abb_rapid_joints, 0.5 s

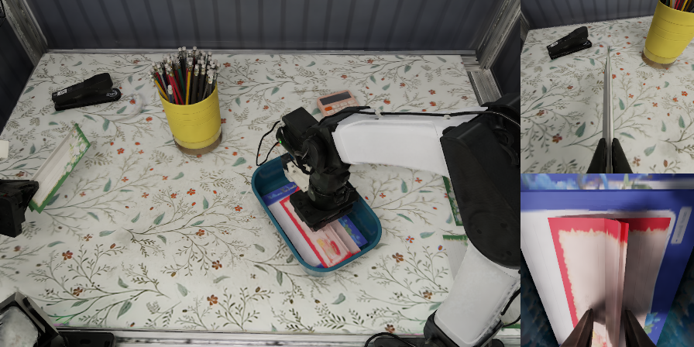R joints 36 100 60 -49 1 5, 235 -132 34, 0 -1 -100, 52 -85 1, 28. L joints 45 45 24 -28 48 41, 234 359 143, 83 -23 -50, -26 -97 1, 4. Camera -129 -41 704, 57 3 -82, 2 -100 -2
T_ROB_R: MoveAbsJ [35.8,100.1,59.6,-49.3,1.4,5.1], vmax, fine, tool0;
T_ROB_R: g_MoveTo 28.0;
T_ROB_L: MoveAbsJ [44.8,44.7,23.8,-28.3,48.3,40.5], vmax, fine, tool0;
T_ROB_L: g_MoveTo 3.7;

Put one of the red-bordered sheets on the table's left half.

T_ROB_R: MoveAbsJ [36.1,100.4,59.5,-49.8,1.1,5.8], vmax, fine, tool0;
T_ROB_R: g_MoveTo 0.0;
T_ROB_L: g_MoveTo 0.0;
